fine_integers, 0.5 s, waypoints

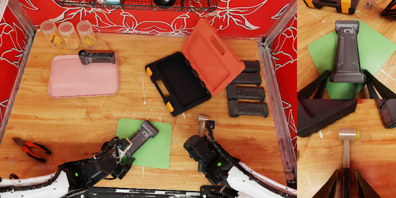R 198 -225 16, 62 -10 -78, -14 -99 2, 41. L 150 74 17, 53 -53 -66, -71 -71 0, 84. Camera -2 -4 852, 41 -1 -91, 0 -100 2
19840,-22496,1553,28932,-1901,10239,4051,15022,7356,1732,24087,-10021,10881,8408

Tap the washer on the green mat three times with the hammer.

19903,-22468,1653,28927,-1988,10310,4041,15489,6472,2290,24005,-9895,10910,8497
